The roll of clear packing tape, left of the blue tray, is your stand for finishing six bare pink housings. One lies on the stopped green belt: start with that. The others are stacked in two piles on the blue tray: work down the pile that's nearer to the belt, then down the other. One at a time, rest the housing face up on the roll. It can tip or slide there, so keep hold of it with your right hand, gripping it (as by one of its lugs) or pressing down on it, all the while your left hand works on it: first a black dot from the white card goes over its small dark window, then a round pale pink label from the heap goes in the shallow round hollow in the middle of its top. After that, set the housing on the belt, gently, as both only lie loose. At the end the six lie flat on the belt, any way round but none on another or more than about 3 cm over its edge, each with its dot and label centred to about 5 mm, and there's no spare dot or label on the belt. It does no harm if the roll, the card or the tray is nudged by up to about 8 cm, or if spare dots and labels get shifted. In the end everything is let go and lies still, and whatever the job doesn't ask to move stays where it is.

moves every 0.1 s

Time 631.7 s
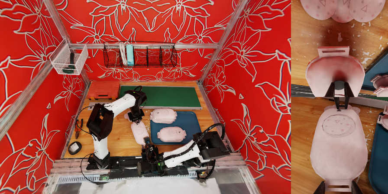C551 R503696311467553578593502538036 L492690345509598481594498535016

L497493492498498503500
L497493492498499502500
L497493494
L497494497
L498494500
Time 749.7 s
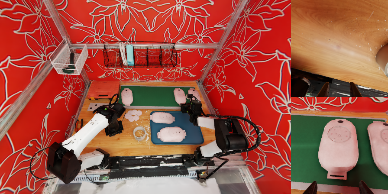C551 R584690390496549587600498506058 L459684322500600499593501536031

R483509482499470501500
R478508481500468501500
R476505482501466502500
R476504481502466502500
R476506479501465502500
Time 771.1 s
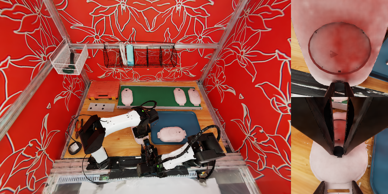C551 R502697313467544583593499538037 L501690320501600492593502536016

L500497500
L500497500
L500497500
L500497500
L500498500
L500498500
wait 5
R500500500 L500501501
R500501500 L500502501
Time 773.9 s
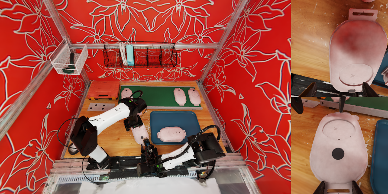C551 R502697313467544583593499537037 L488684332504600494592499540065

L486505545503505502500
L488503548503505502500
L489504550504504501500
L490504551504504501500
L490506549504504501500
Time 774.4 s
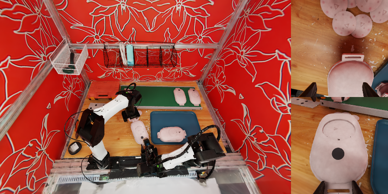C551 R502697313467544583593500537037 L482685350504600497592498539065

L491514544503504502500
L492520538503503502500
L493524532502503502500
L496518526502502501500
L498517520503502501500
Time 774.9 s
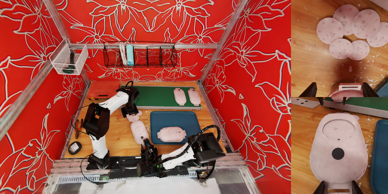C551 R502697313467544583593500537037 L479692360503600497593499537065

L499516516503501500500
L499517512
L497520508
L496521506
L496520506
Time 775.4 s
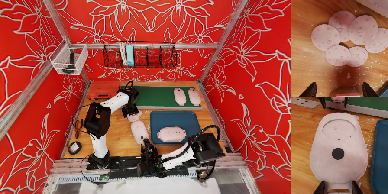C551 R502697313467544583593499537037 L480695362504600500593497536065

L496519506
L496519506
L496518505
L496515504
L496512504
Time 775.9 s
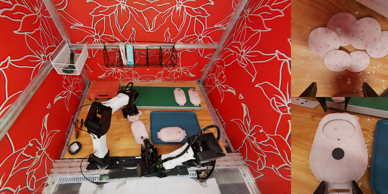C551 R502697313467544583593499537037 L480698363504600500593496536065

L496510504
L496510503
L496510503
L496509502
L497505502
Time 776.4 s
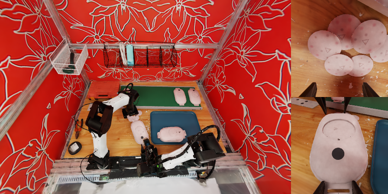C551 R502697313467544583593499537037 L479701363503600499593498536065

L498501501
hold
hold
hold
L500506500
L499511500
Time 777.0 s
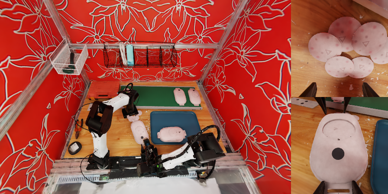C551 R502697313467544583593499537037 L479701363502600499593498536065

L499516501
L499517502
L501511503
L502508503
L502507502
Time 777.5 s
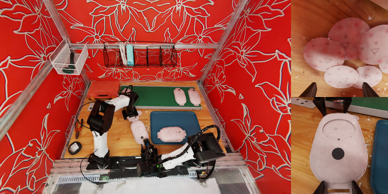C551 R502697313467544583593499537037 L478706363502600499593498536065

L501509501
L501511500
L501508501
L501507501
L501507501
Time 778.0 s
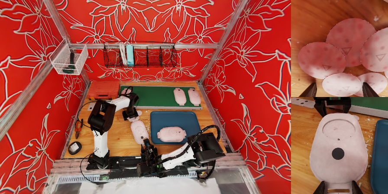C551 R502697313467544583593499537037 L478710363502600499593498536065

L501506501
L501506501
L501506500
L501506500
L501506501
L501506501
L501506501
L501506501500500500477
L501506501500500500477
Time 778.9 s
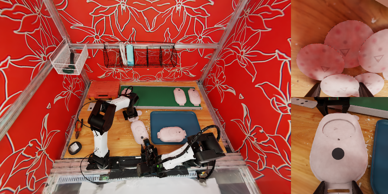C551 R502697313467544583593499537037 L478710364503600500593497536051

L500506499500500501488
L499506497499500501495
L499506497499500501495
L499506497499500501495
L499505497499500501505
L499505497
L499506497
L499506497
L499505497
L499506497
L499506497
L499505497
L499505497
L499506497
L499506497
L499505497
L499505497
L499493497
L499480497
L499461496
L501443496
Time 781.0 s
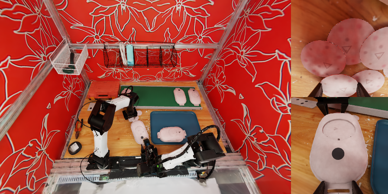C551 R502697313467544583593499537037 L478707364501600498593500536048

L503432485500500499500
L504428470
L504443455498500499500
L507459448497500499500
L507473446496499500500
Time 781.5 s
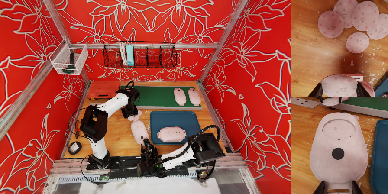C551 R502697313467544583593499537037 L480689354501600498594499534048

L503484459495497500500
L509484463496497499500
L516484463498497498500
L520484455498497497500
L528484460498497497500
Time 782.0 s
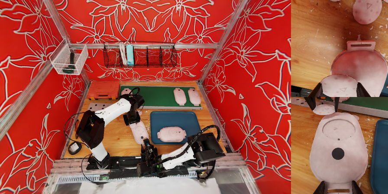C551 R502697313467544583593499537037 L484688339499600494595503532048

L529485471498496497500
L528488480499495497500
L526488486499495497500
L523489489499495497500
L518489492499496497500
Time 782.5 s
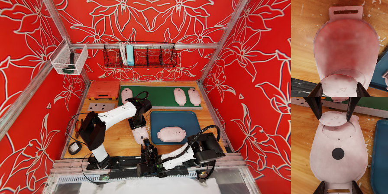C551 R502697313467544583593499537037 L493687333499600493594503533048

L512492494499496497500
L508494495499497497500
L507496496499497497500
L507498496500498497500
L506499496499498497500
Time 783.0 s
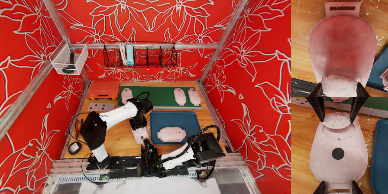C551 R502697313467544583593499537037 L494688333500600493593503535048

L505500495
L505500495
L504499495
L504499495
L504498495
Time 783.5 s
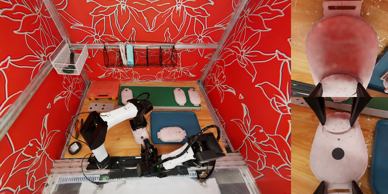C551 R502697313467544583593499537037 L495689333500600493593503535048

L504498495
L504498495
L504497495
L504496495
L504496495
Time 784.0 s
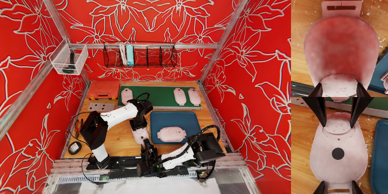C551 R502697313467544583593499537037 L495690333500600493593502536048

L504496494
L503496495
L502496496
L501496498
L500496499
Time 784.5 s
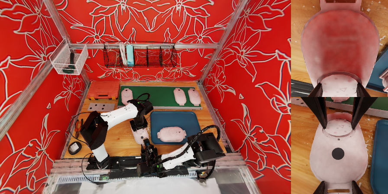C551 R502697313467544583593499537037 L496690332502600491593502537048

L499496499
L499496499
L500496500
L500496500
L500497501
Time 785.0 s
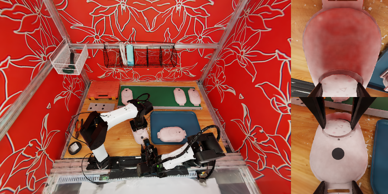C551 R502697313467544583593499537037 L495690331501600491593502537048

L501497501
L501499501
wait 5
L500499503
L500499506
L500499505
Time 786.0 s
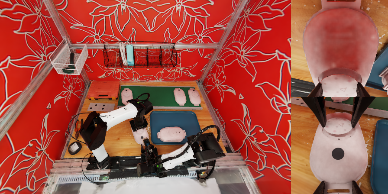C551 R502697313467544583593499537037 L496689332502600492593501537048

L500500504
L499502502
L498502502
L498502502
L498502502
L499502502
L499502502
L499502502
L499502501
L499503501
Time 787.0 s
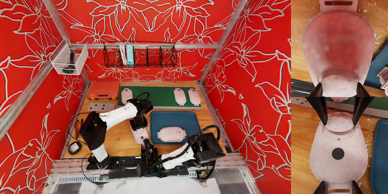C551 R502697313467544583593499537037 L496688333503600492593500537048

L499503500
L499502500
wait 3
L499501500
L499502499
L499502499500500500514
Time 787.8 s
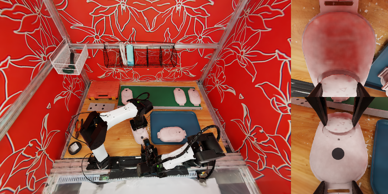C551 R502697313467544583593499537037 L496689333502600492593501536050

L499502499500500501511
L499502499500500501506
L499502499
L499502499
L499502499
L496491498
L493481497
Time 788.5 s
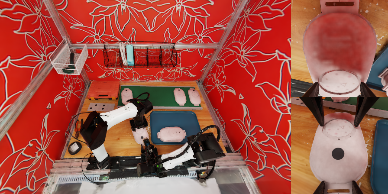C551 R502697313467544583593499537037 L495689332501600491593502536059

L479481494
L467482493
L456486490502501499500
L463490489
R500496500 L464494488502502500472
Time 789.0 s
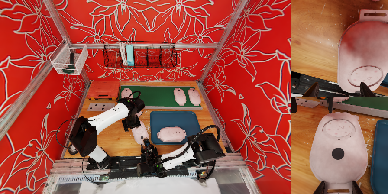C551 R502697313467544583593499537037 L483684330501600492592502538052

R500492500 L463496487502503500472
R500488500 L456497485503502501485
R499486500 L466496489503502500500
R500480500 L467497488504503501500
R499474501 L464499486504503501500
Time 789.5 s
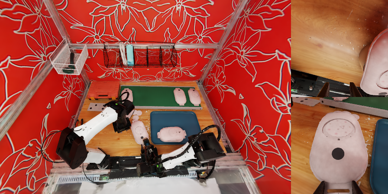C551 R502697312467546582592498538037 L469684326501600495592501538031

R499468501501501503490 L457499483504503502500
R499468502503501504490 L465497487504503502500
R500457508505502505490 L481498492503504502500
R502445514506503507490 L493500495501504501500
R508443525507505508490 L497501497
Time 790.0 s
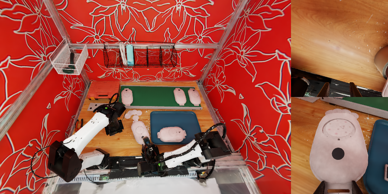C551 R504692312468551580592496540037 L460683323499600499593501537031

R513446537508507508490 L498500497
R512459533508506507490 L498500497
R517472535508506504490 L498500497
R519478536508505505490 L498500498
R513477529507505506490
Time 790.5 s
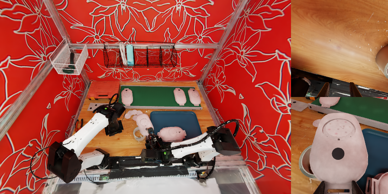C551 R511687324474551582594494534037 L459683322499600499593501536031

R513473534508506508490
R511471536508506510490
R510474530508505509490
R513473535509506509490
R512472536509506509490
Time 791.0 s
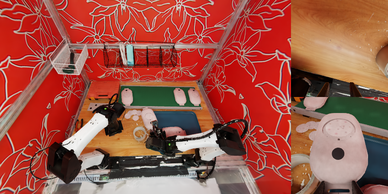C551 R518687335478552583595494530037 L459683322499600499593501536031

R509473530509505509490
R512471534509506509490
R513471537509506510490
R509472530509505510490
R512471534510506509490
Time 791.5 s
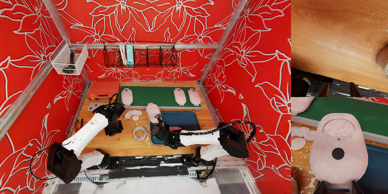C551 R525687346482552583597494524037 L459683322499600499593501536031

R512471536510506509490
R516471542510506509490
R520469546510508509490
R518468546511507509490
R517467546511506509490
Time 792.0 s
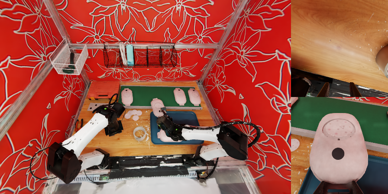C551 R534688360488553584598494518037 L459683322499600499593501536031

R509468534512504508490
R510470534512504507490
R511472538511505507490
R510473534511505507490
R514470539512507506490
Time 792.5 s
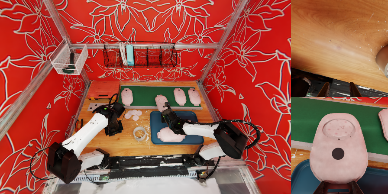C551 R542689370492555583599495513037 L459683322499600499593501536031

R512465543513506507490
R507463540514505507490
R512460546515507507490
R512459548515506507490
R508459543515505507490
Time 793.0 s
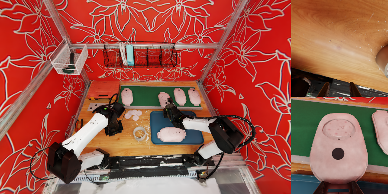C551 R549690381495556583600495509037 L459683322499600499593501536031

R513463546516506506490
R513467547516506505490
R509467542515505505490
R509473539516506505490
R506478535517505505490
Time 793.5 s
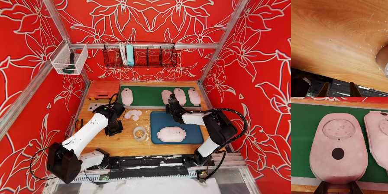C551 R554694390498557582600496505037 L459683322499600499593501536031

R503484531517504505490
R503486527517504505490
R503481521515504504490
R503482516513504503490
R504483512512504502490
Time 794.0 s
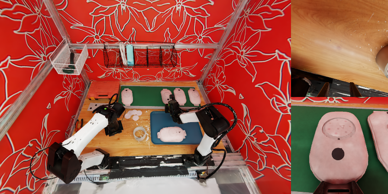C551 R554698394497553585600498504037 L459683322499600499593501536031

R504487511511504502490
R505490510510504502490
R505492509509504501490
R505493508508504501490
R506494507507504501490
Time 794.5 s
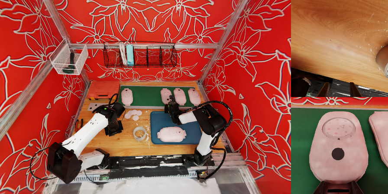C551 R553700395496550587600500504037 L459683322499600499593501536031

R506496505506504500490
R506498504505504500490
R506499504505504500490
R506499504504504500490
R506499503503504499490
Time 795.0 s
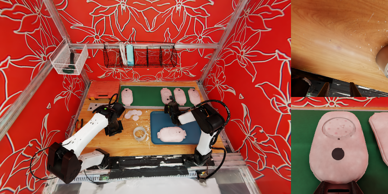C551 R553701396496547588600501504037 L459683322499600499593501536031

R506499503503504499490
R506499502502504499490
R506498502502504499490
R506498502502504499490
R506498502502504499490
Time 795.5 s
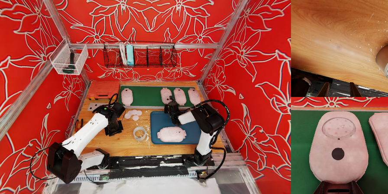C551 R553701396496547588600501504037 L459683322499600499593501536031

R506499502502504499490
R506498502502503499490
R506498502502503499490
R506498502501503499490
R506498501501503499490
R506498501501503499490
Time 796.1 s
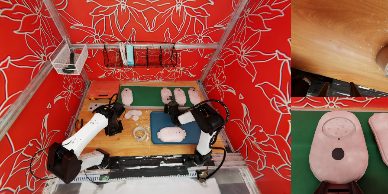C551 R553701396497547588600500503037 L459683322499600499593501536031

R504497501501503499514
R502497500501503499500
R501497500501503500519
R498496500501501500509
R498496500501500500505
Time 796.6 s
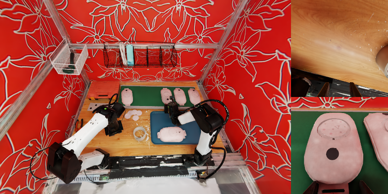C551 R555701396500546589600499500058 L459683322499600499593501536031

R498496501
R497496501
R497496500
R497488490
R498479480
R499468479500498500500
R499458485501496501500
R503463486501490500500
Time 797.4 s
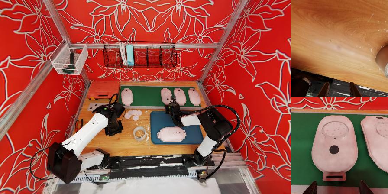C551 R555693391499547588600498502058 L459683322499600499593501536031

R507477479498483497500
R509490473495477494500
R509496470494474493500
R503495470495471494500
R501494469495469494500
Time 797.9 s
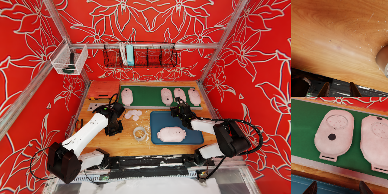C551 R562690381484554582597493524058 L459683322499600499593501536031

R500494469495468494500
R499495467495468494500
R499498465495467494500
R499500462494467494500
R499501462494467494500 L493503511500496500500
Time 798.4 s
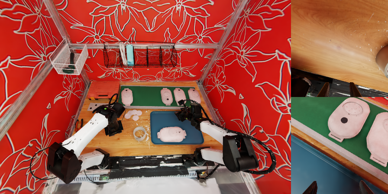C551 R568691370466564569584488553058 L459683322499600499593501537031

R498498462495467495500 L485507522500492500500
R496492468497469497500 L480510533500490500500
R495487473499472498500 L480511538500491500500
R494486477500475499500 L482509541502492500500
R495487477500476499500 L482506544504492499500
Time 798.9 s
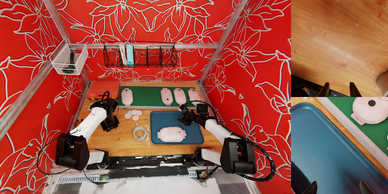C551 R571692360453572551565489575058 L450688333499600495585504553031

R497488478500477500500 L481506546505492499500
R498489479500479500500 L480506545504492499500
R498491478499479500500 L480507545504491500500
R498491477499479500500 L479507546504491500500
R499490478499480500500 L480507545503491500500
